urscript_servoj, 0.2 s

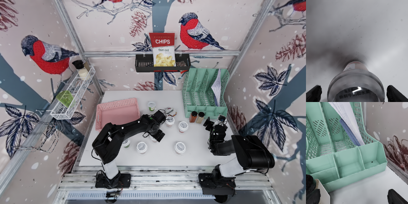R joints -1 88 11 65 23 9, 348 -372 118, 90 -38 -21, -41 -91 -9, 85. L joints -43 101 69 -44 -1 -3, 267 54 72, 17 -14 -97, -64 -77 0, 85. Camera -123 64 878, 65 1 -76, 0 -100 -1
servoj([-0.0223, 1.5430, 0.1978, 1.1359, 0.3973, 0.1597]) # right
rq_move(0) # right
servoj([-0.7547, 1.7620, 1.1961, -0.7637, -0.0095, -0.0560]) # left
rq_move(2) # left

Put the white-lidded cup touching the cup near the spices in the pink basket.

servoj([-0.7547, 1.7661, 1.1751, -0.7385, -0.0096, -0.0559]) # left
rq_move(17) # left
